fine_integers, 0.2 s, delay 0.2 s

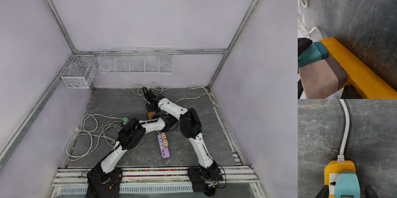R 460 12 65, 42 11 -90, 25 -97 -1, 47. L 375 -7 41, 71 34 -61, -55 -28 -79, 0. Camera -109 41 884, 63 -1 -77, -2 -100 0
45997,1203,6476,-29783,-3801,-6844,4703,37542,-713,4117,-19630,12070,-6057,0

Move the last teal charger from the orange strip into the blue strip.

46022,1149,6390,-29803,-3793,-6830,372,37336,-394,2866,-19750,12300,-5667,0
